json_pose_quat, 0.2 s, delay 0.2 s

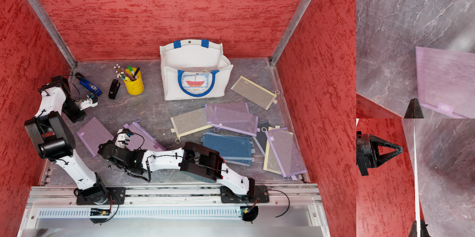R 185 300 110, 48 77 -42, -21 -36 -91, 2. L 334 429 79, 1 1 -100, -73 -68 -1, 0. Camera -142 -30 982, 47 0 -88, -1 -100 -1
{"right": {"position": [0.185, 0.300, 0.110], "rotation": [0.517, -0.811, 0.226, -0.153], "gripper": 0.002}, "left": {"position": [0.334, 0.429, 0.079], "rotation": [0.006, -0.917, 0.399, -0.003], "gripper": 0.000}}

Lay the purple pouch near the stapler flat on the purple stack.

{"right": {"position": [0.187, 0.301, 0.120], "rotation": [0.528, -0.804, 0.228, -0.152], "gripper": 0.000}}
